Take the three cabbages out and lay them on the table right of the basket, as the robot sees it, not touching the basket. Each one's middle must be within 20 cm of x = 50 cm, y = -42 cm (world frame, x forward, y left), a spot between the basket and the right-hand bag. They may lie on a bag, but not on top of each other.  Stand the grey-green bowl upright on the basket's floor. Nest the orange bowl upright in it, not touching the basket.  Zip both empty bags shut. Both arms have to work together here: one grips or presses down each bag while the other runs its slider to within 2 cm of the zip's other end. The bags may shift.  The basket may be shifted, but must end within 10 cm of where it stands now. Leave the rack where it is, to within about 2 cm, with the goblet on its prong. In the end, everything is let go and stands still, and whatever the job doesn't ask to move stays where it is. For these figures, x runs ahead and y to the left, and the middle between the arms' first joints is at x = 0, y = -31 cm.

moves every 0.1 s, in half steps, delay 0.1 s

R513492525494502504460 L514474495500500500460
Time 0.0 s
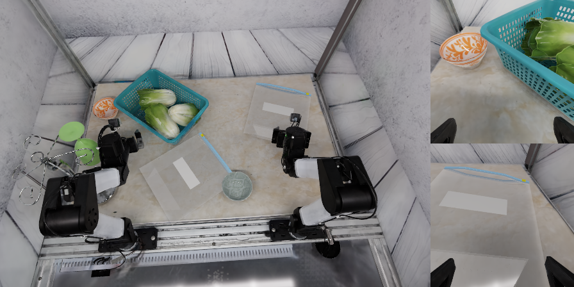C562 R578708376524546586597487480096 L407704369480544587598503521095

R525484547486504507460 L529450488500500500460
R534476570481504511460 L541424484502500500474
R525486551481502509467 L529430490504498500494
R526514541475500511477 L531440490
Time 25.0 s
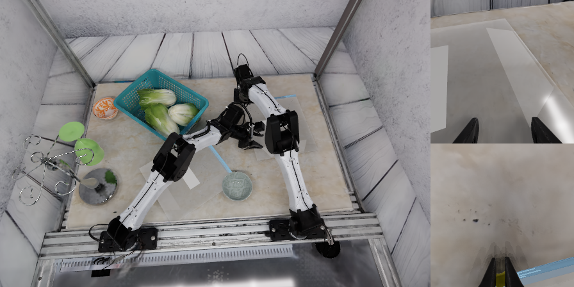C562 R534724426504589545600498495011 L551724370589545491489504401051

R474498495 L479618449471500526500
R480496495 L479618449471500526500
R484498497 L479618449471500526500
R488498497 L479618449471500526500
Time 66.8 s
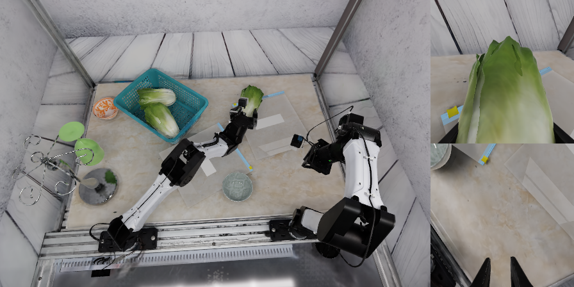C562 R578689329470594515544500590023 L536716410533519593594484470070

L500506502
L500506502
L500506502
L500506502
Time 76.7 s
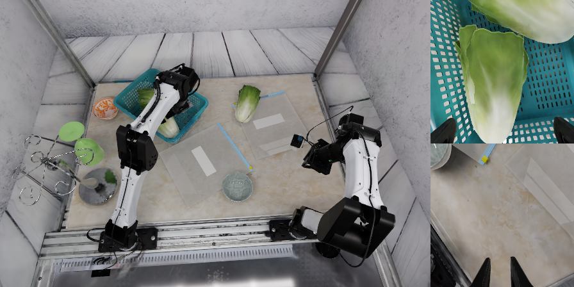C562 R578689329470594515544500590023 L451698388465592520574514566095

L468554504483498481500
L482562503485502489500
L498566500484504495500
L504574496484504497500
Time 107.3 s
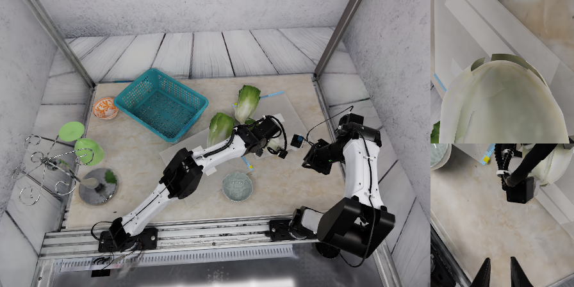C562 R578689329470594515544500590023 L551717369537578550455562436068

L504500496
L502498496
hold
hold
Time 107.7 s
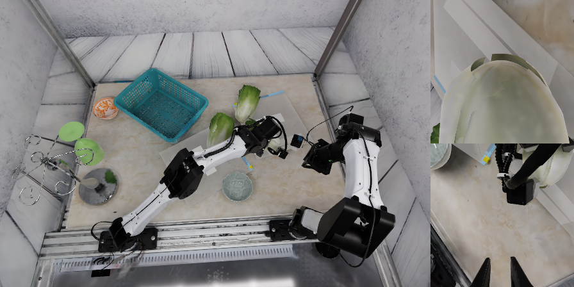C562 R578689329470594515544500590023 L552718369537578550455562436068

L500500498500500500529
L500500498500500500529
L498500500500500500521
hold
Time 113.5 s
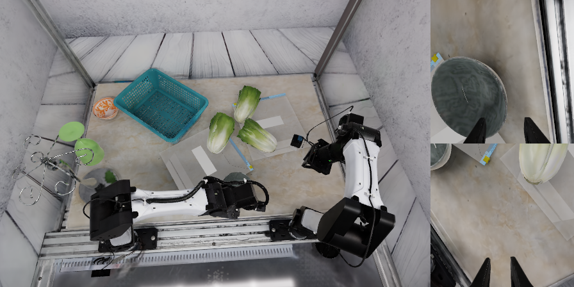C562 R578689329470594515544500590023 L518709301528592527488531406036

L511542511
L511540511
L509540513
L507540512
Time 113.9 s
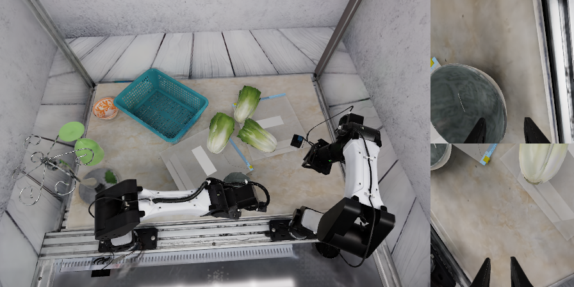C562 R578689329470594515544500590023 L519712301529592527488531406036

L505540512
L503534512
L501528510
L500526508
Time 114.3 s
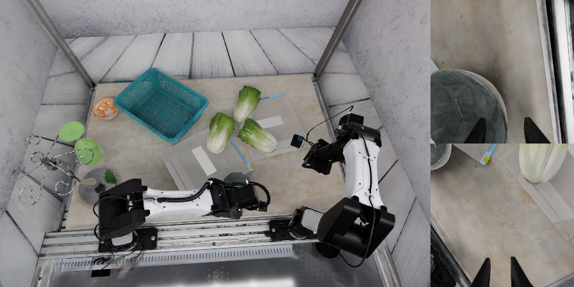C562 R578689329470594515544500590023 L520714302529592527489531406036

L500524508
L498526508498502506500
L498526508498502506500
L498520506
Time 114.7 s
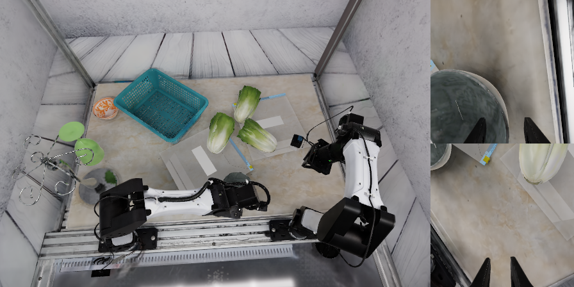C562 R578689329470594515544500590023 L520715303529592527489531406036

L500512502
hold
hold
L502500498498500500464
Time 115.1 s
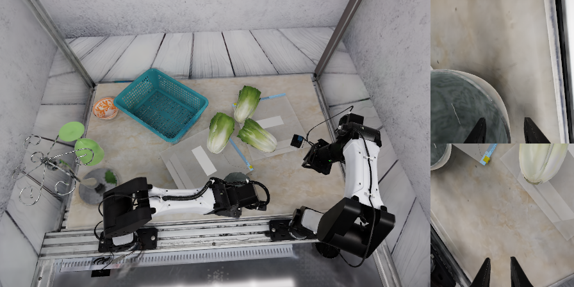C562 R578689329470594515544500590023 L520717303527592527488531406036

L502500498498500500464
L500500500500500500486
hold
hold
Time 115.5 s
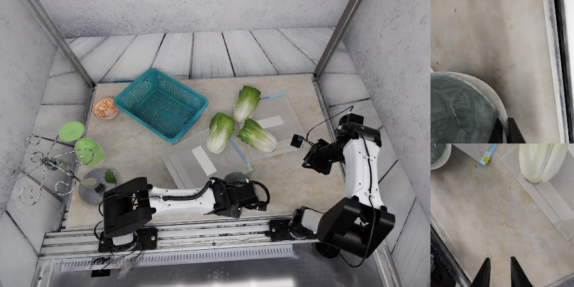C562 R578689329470594515544500590023 L520717303527592527487531406004

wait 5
L489456515500496500497
L480414531500494500497
L470374544500492500497
L467340554504490496497
L480360537507496490497
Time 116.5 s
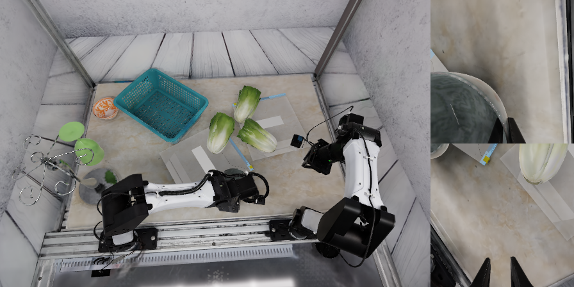C562 R578689329470594515544500590023 L517711307522594524490527404004

L472364541507496490497
L455374548504498496497
L445386561506492498497
L444390567510490495497
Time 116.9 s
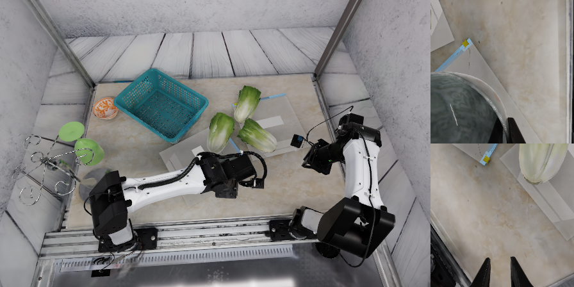C562 R578689329470594515544500590023 L513696315523594524495526404004

L443402561510490493497
L460420538510494493497
L462428544510494493497
L459432552513492491497
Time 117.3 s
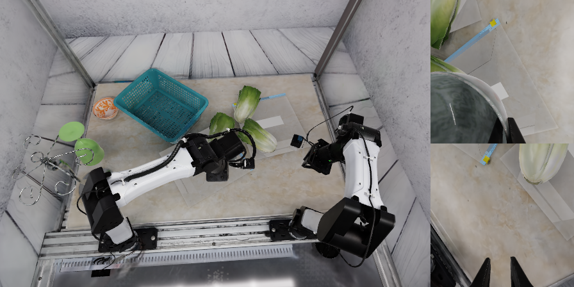C562 R578689329470594515544500590023 L505688325520594527501527404004

L450430567515488489497
L461432556517490489497
L463432556517492487497
L463432558517492487497
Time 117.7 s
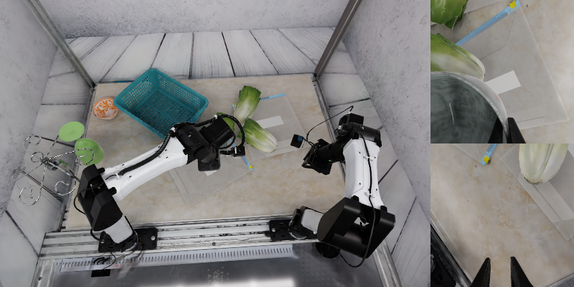C562 R578689329470594515544500590023 L497687333517595528508526404004

L454432570519490487497
L465432560519492487497
L465432558519494489497
L467430562521494489497
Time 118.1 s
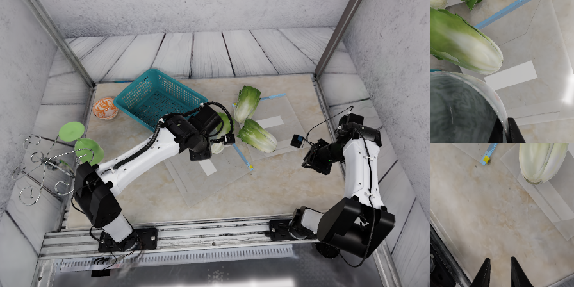C562 R578689329470594515544500590023 L490685342516594530515527405004

L458432574521490489497
L465440560519492491497
L465448558517492491497
L467452562516492493497
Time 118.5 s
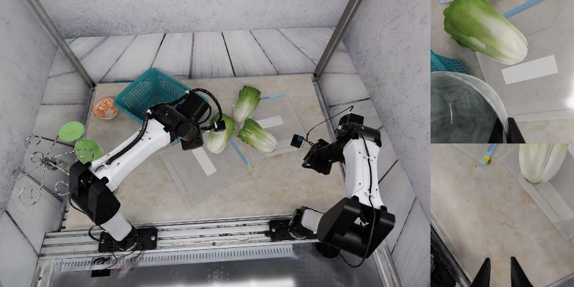C562 R578689329470594515544500590023 L482682351515593534522530407004

L460452574516490493497
L468456564514492495497
L469460562514492495497
L469462562512494495497
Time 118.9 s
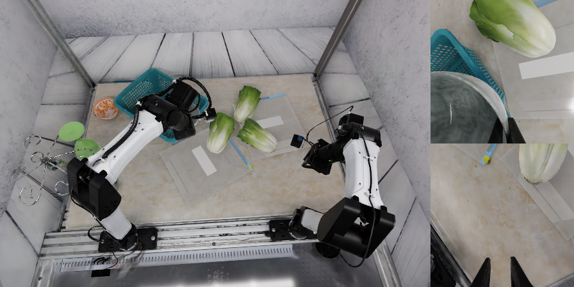C562 R578689329470594515544500590023 L475679361514592537529532410004

L458460574514490495497
L467460562514492495497
L465460560514492497497
L466458564514494495497
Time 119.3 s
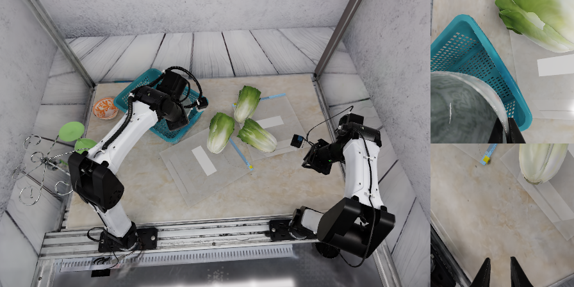C562 R578689329470594515544500590023 L468679370512591539535533412004

L458456576514490495497
L465460562514492497497
L465462558514492497497
L465464560512492497497
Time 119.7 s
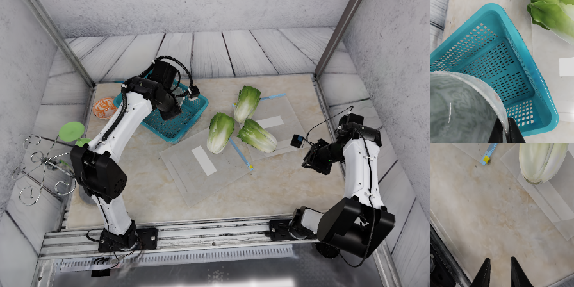C562 R578689329470594515544500590023 L461677379511590541541534415004

L458460574514490497497
L463462562514490497497
L461476556514488499497
L463490554512488499497
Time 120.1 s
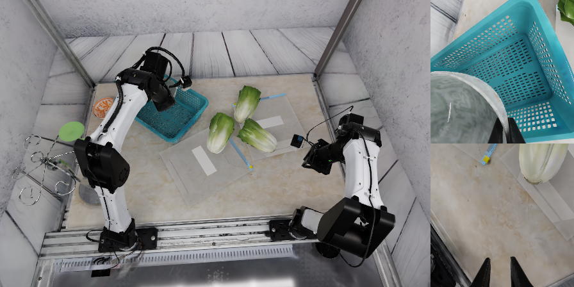C562 R578689329470594515544500590023 L454677389509590543547535419004

L463494562514486499497
L462512564512484499497
L469524560510484499497
L483508549512488499497
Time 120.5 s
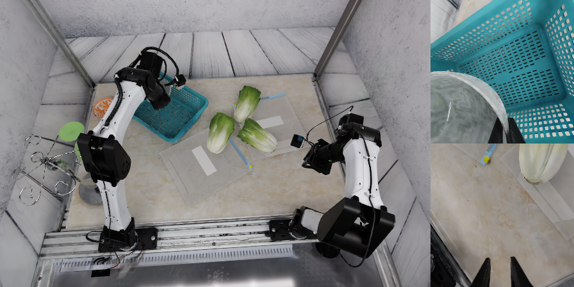C562 R578689329470594515544500590023 L448684394506591541552532421004

L492518542512488499497
L494524536512488501497
L494516532514488501497
L495536526510488501497
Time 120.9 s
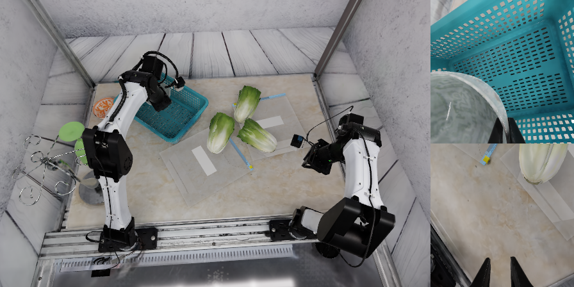C562 R578689329470594515544500590023 L447692397505592539556530423004

L495552524508486502497
L495538524508488502497
L497540526508488502497
L499534526510488503497
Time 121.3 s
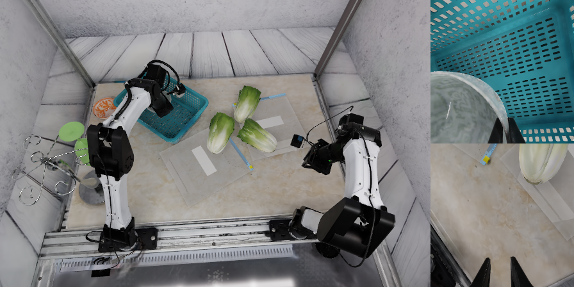C562 R578689329470594515544500590023 L446702397503593535559527424004

L499532524512490503497
L499518522512492503497
L501512524512492503497
L501506524512492503497
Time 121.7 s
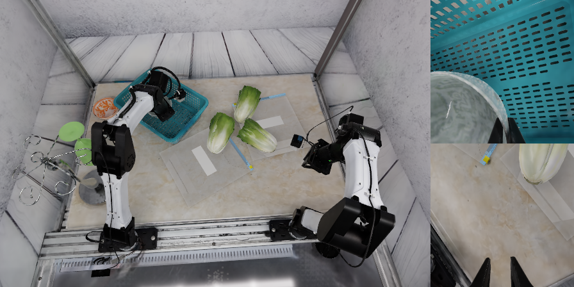C562 R578689329470594515544500590023 L446710397501594534562526426004

L501506524512494503497
L501508518510494505497
L501508516508494504497
L501506516508494504497
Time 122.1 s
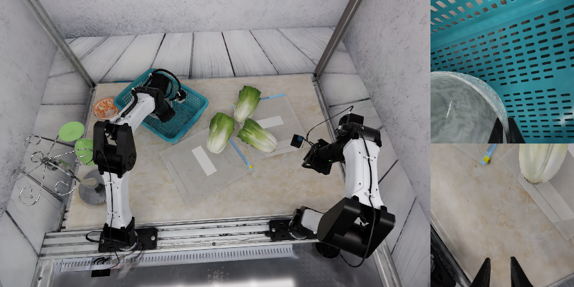C562 R578689329470594515544500590023 L446714398501594534563526427004

L499502518510496503497
L499508514508496502497
L501510512506496504497
L504508508504496504497
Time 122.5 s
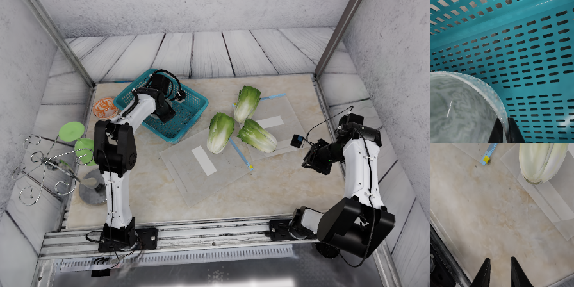C562 R578689329470594515544500590023 L446715399500593536564528428004

L502508506
L500508504
L500506504
L502506504
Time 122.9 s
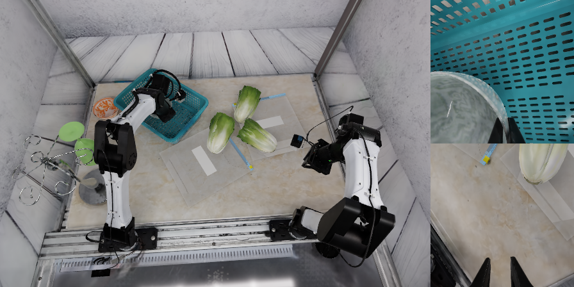C562 R578689329470594515544500590023 L445715400499593537565528429004

L500506502
L500506500
L500504500
L500504498
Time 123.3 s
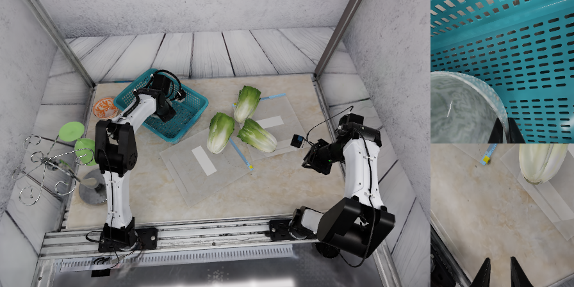C562 R578689329470594515544500590023 L445715400498593538565530430004

L500504498
L500504498
L500504498498502500533
L500504498498502500533
L500502498500502498522
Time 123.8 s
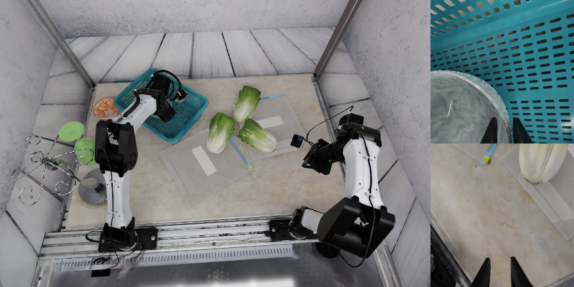C562 R578689329470594515544500590023 L445716400497593537565530430024

L500494498
L502490500
L502484502
L500462500506486494500
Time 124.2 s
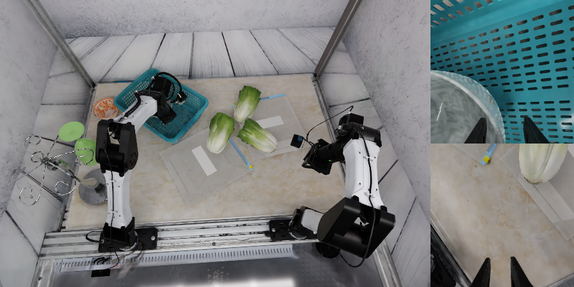C562 R578689329470594515544500590023 L445718399497593536565529430035

L498442496509470490500
L496422492511456487500
L493406490513448485500
L491398489515446485500
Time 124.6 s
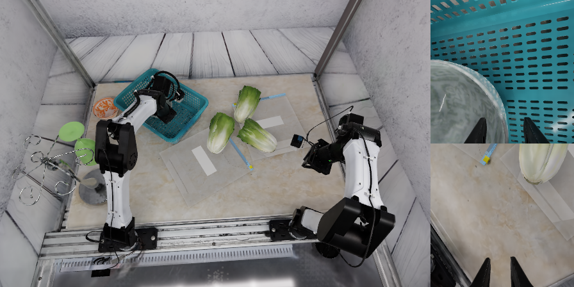C562 R578689329470594515544500590023 L445715399496593537574527439035

L489400489515444483500
L485408489515442483500
L479410489515442483500
L475414489515442485500
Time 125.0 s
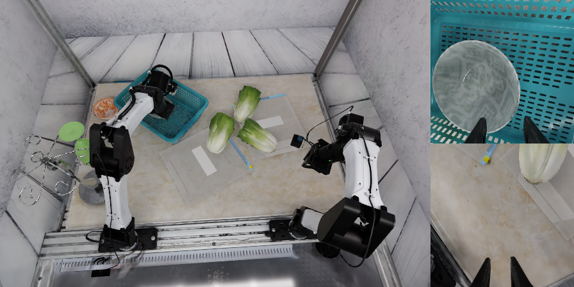C562 R578689329470594515544500590023 L443705397492591540590523464035

L471416488515442485500
L466420490517442483500
L462426490521442483500
L462432490523444481500
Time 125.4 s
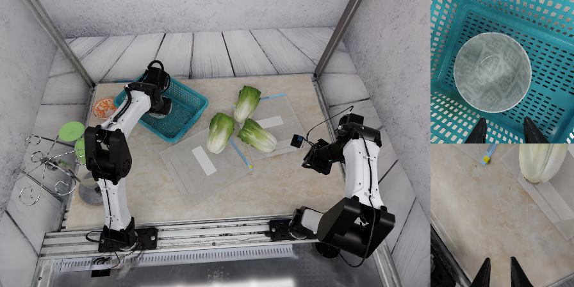C562 R578689329470594515544500590023 L441699396489590541597518486035

L457440490523442481500
L450448491523442479500
L448454495525442479500
L446456495525444479500
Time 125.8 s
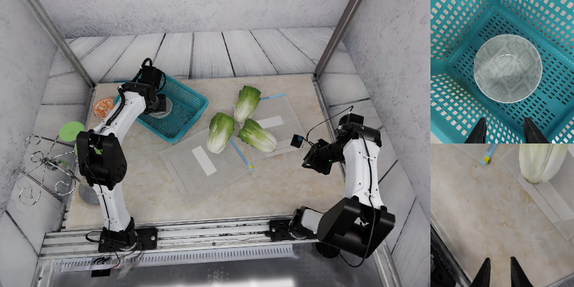C562 R578689329470594515544500590023 L437694394487588545599509512035

L446454497527444479500
L446454501529444482500
L444456501529444482500
L442460499529444482500
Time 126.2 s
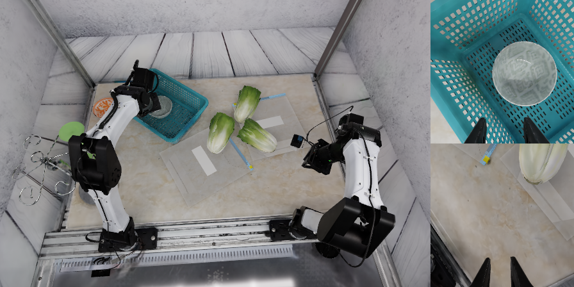C562 R578689329470594515544500590023 L430693392483586548593498536035

L438462499529444482500
L436462497529442482500
L436460499529444482500
L438462497529444482500
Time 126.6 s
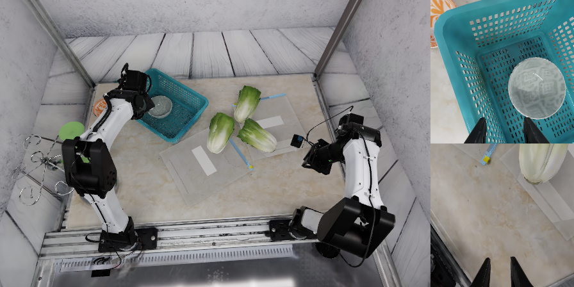C562 R578689329470594515544500590023 L423692391479584550580486558035

L438462497529444482500
L438464495529444482500
L436464495529444482500
L438466493529444482500
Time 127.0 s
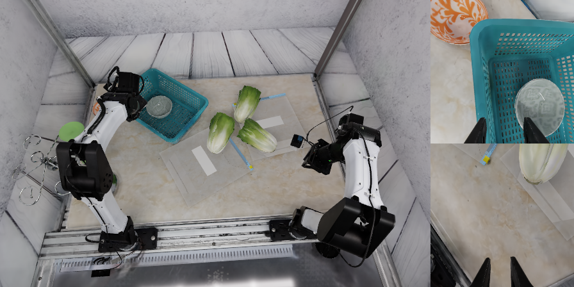C562 R578689329470594515544500590023 L416691391474581552562473574035

L438468493529444484500
L442470493527444483500
L442472493527444483500
L442476493527442483500
